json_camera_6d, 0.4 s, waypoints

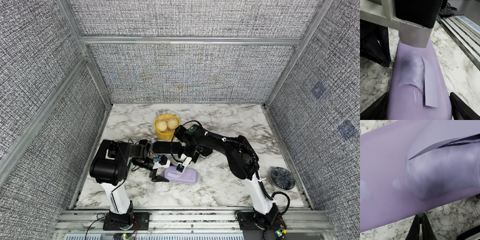R 33 242 903, -16 79 59, -88 -38 27, 4. L -58 275 861, 87 44 21, -22 74 -63, 82. Camera 877, 0 -64 -77
{"right": {"position": [0.033, 0.242, 0.903], "rotation": [-0.441, 0.482, -0.757, -0.883, -0.384, 0.270], "gripper": 0.004}, "left": {"position": [-0.058, 0.275, 0.861], "rotation": [0.437, -0.504, -0.745, -0.225, 0.741, -0.633], "gripper": 0.082}}

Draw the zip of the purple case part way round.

{"right": {"position": [0.083, 0.250, 0.897], "rotation": [-0.684, 0.314, -0.659, -0.694, -0.558, 0.455], "gripper": 0.000}, "left": {"position": [-0.060, 0.277, 0.864], "rotation": [0.452, -0.490, -0.745, -0.229, 0.744, -0.628], "gripper": 0.061}}
